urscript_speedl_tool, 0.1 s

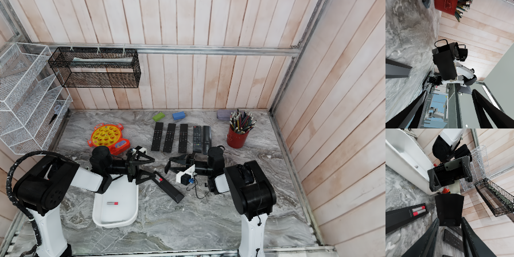R -57 761 441, -98 7 16, 2 -84 54, 40. L -131 737 409, 100 0 -3, 1 -96 26, 81. Camera 879, 3 77 64, 100 -3 0

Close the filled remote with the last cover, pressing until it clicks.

speedl(in_tool([0.009, 0.011, 0.025, 0.00, 0.16, -0.42]), a=5) # right
rq_move(162) # right
speedl(in_tool([0.000, 0.000, 0.000, 0.00, 0.00, 0.00]), a=5) # left
rq_move(32) # left
